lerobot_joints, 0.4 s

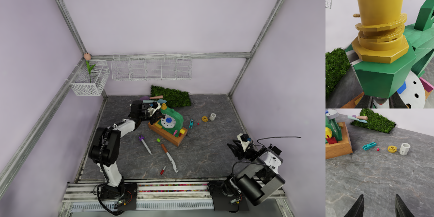R joints -56 67 33 -50 -66 -85, 220 -363 130, 79 45 -42, 50 -87 0, 42. L joints -19 103 62 15 55 23, 406 52 184, 27 -93 -25, -96 -28 0, 20. Camera -113 59 888, 63 -1 -78, -2 -100 0
{"right_j1.pos": -56.0, "right_j2.pos": 67.2, "right_j3.pos": 32.5, "right_j4.pos": -50.3, "right_j5.pos": -66.1, "right_j6.pos": -85.1, "right_grip.pos": 46, "left_j1.pos": -19.2, "left_j2.pos": 102.6, "left_j3.pos": 61.7, "left_j4.pos": 15.1, "left_j5.pos": 55.5, "left_j6.pos": 23.0, "left_grip.pos": 22}

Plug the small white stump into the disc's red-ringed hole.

{"right_j1.pos": -56.0, "right_j2.pos": 67.2, "right_j3.pos": 32.5, "right_j4.pos": -50.3, "right_j5.pos": -66.1, "right_j6.pos": -85.1, "right_grip.pos": 47, "left_j1.pos": -19.4, "left_j2.pos": 104.4, "left_j3.pos": 61.6, "left_j4.pos": 16.7, "left_j5.pos": 55.1, "left_j6.pos": 22.7, "left_grip.pos": 19}
